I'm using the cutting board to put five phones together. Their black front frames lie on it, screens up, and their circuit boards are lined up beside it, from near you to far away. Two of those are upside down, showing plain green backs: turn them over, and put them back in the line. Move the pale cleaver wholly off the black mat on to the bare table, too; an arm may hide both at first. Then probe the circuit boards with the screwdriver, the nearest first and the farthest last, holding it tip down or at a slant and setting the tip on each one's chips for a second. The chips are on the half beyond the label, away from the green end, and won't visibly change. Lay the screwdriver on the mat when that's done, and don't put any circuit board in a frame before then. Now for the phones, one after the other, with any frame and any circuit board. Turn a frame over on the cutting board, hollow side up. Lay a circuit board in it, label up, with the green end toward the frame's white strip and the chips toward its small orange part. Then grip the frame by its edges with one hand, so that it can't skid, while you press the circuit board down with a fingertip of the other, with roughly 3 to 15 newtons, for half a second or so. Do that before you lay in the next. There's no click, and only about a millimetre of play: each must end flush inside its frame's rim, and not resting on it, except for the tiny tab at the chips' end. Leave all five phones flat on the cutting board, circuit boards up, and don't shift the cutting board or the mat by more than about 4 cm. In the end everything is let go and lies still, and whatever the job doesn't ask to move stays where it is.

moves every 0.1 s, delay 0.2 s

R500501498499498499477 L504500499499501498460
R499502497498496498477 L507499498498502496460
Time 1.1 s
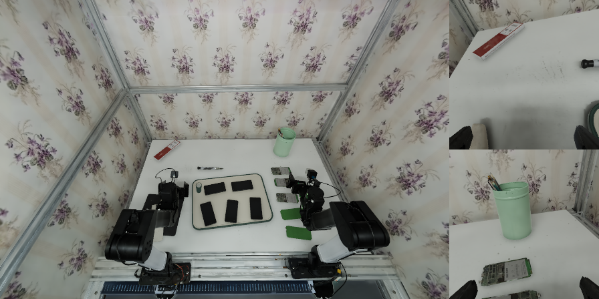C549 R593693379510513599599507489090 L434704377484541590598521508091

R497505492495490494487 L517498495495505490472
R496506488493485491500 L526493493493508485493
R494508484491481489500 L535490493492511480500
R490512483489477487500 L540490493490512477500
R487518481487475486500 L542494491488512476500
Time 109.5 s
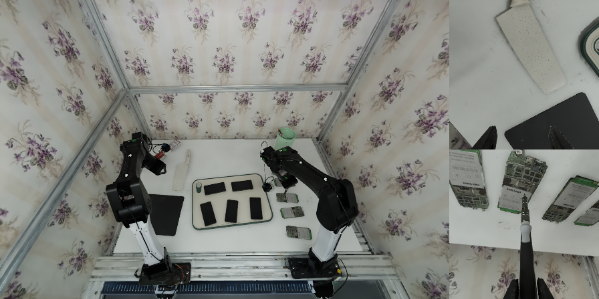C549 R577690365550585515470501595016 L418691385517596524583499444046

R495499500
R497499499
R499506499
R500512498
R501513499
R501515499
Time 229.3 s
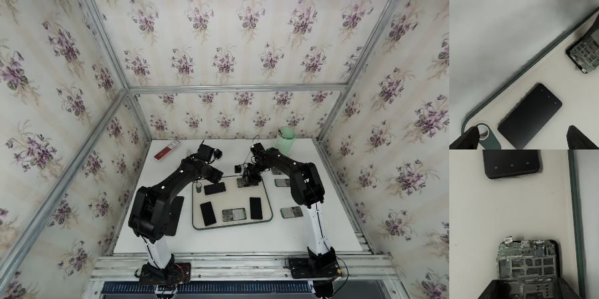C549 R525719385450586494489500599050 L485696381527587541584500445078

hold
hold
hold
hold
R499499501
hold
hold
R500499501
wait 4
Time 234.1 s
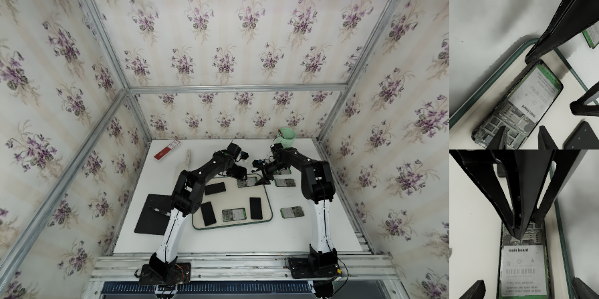C549 R538715387425566491488500599076 L525713387554584508571460442024

R500511499 L503501496497500499492
R500510501 L503502497497500499492
R500509502 L502502498498500500494
R499509503 L501501499499500500495
R499509503 L500500499500500500495
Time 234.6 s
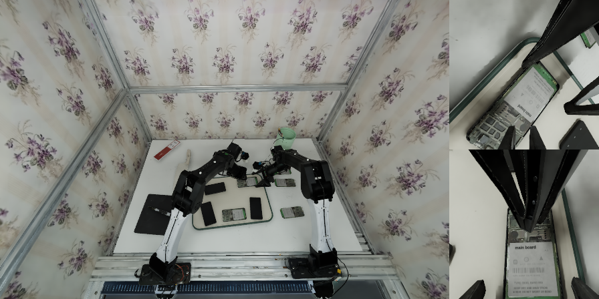C549 R539718386425565489488503599076 L526713386554584506571458443010

R499508504
R499505504
R499503504
R500501504
R499501503
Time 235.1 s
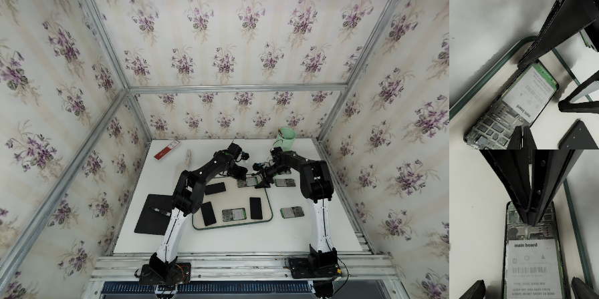C549 R539720386425565489488503599076 L526713386554584505571457444000

R500501503
hold
R500501501501500500495
R500501500501500500495
R500501500500500500492
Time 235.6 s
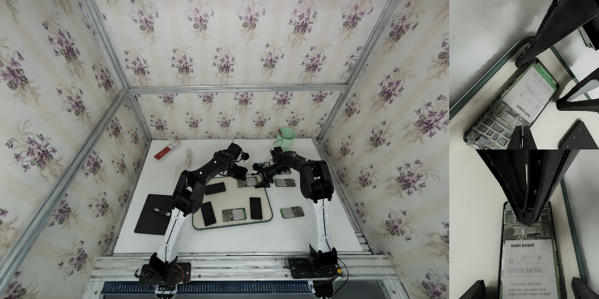C549 R539720387425565490488501599075 L526713386554584505571457444000

R500500500500500500492
R500499500500500500492
R500499500500500500492 L500498501
R500499500500500500492 L500498501
R500499500500500500492 L500498501
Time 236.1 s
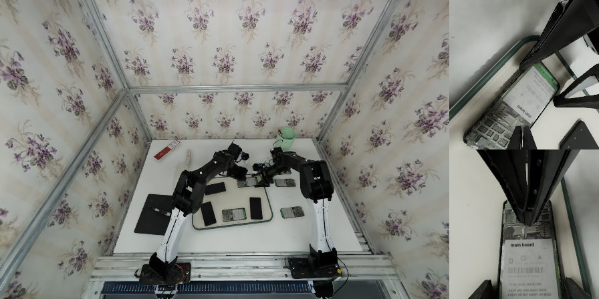C549 R539721386425565490488501599060 L526714386554584505571457444000

R500499500500500500492 L500498501
R500499500500500500495 L500498501
R500499500500500500495 L500498500
R500499500500500500506 L500498500
L500498500
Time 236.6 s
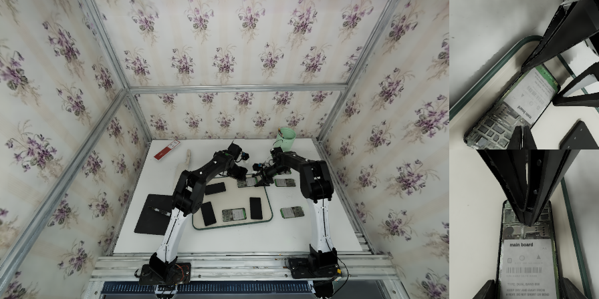C549 R539721386425565490488501599057 L526714386554584505571457444000

L500498500
L500498500
L499498500
hold
hold
L500498501
L500498501
L500498501
L500498501
L500498501
L500498501
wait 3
L501504500
L501509500
L501513500
L500516498
L501516498
L501516498
L501516498
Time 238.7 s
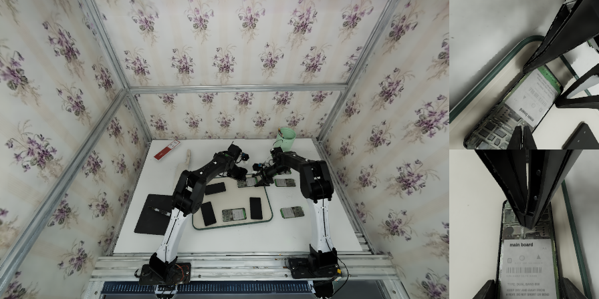C549 R539721386425565490488501599057 L526716385555583506571457444000

L500516497
L499517496
L500513497
L500510498
L501508499
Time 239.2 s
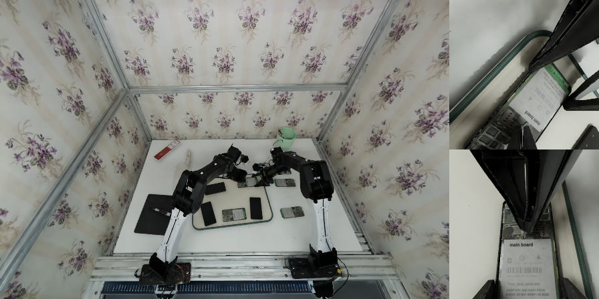C549 R539721386425565490488501599057 L526719385555583506571457444000

L500509498
L500509497
L500509497
L500509497
L500507498
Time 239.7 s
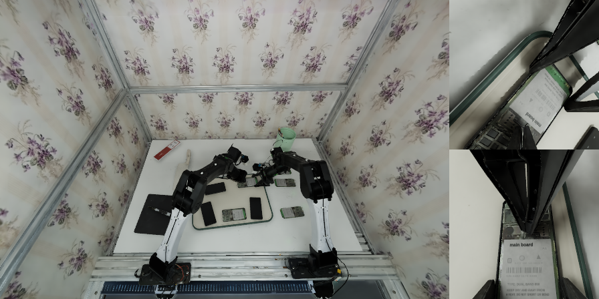C549 R539721386425565490488501599057 L526719385555583506571458443000

L500507498
L499507499
L499507499
L499506499
L499506499
L499506499
L499505500
L499505500
L499505500
L499505500
L499504500
L499504500
L499504500
L499504500
L499504500
L499504499
L498504499
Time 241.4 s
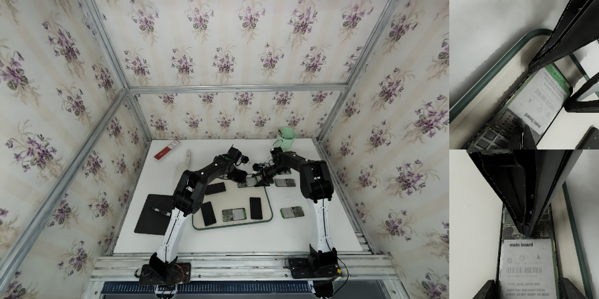C549 R539721386425565490488501599057 L527719385555583506570457443000

L498504499
L498490499
L498477499
L496466499
L494456498
R500500500500500500520 L488448498502502501540
R500500500500500500520 L483443497503505501540
R500498500500500500513 L476446496506511504540
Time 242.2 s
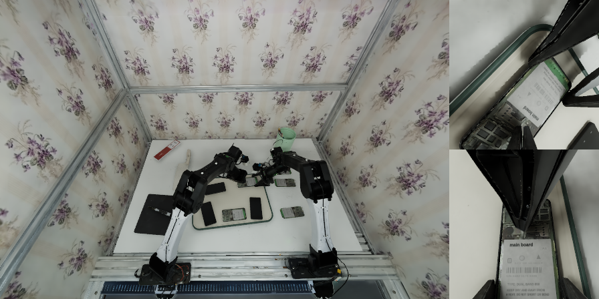C549 R539720387425565490488501599064 L525717384552586502572458445016

R500496500 L471450496508515507539
R500482499 L468452495509519509531
R500467499 L468453492509521510512
R500466498 L475458492508518508500
R500461493500501500500 L472467490507518509500
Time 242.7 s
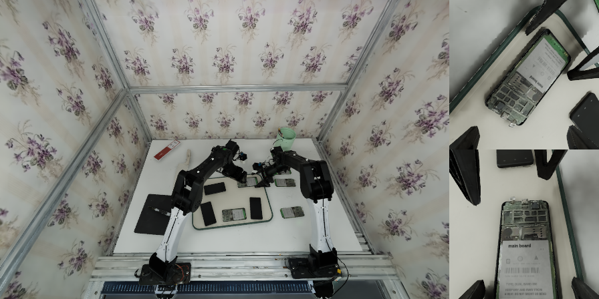C549 R538718387425565490488501599076 L517709383542591498567468434078

R499462486499503501500 L469472489506520511500
R497467473498507502500 L467473491507520512500
R494472462497510503500 L468473493508520511500
R493479465497510503500 L472478493506518509500
R489479470500511504500 L474480493506517509500
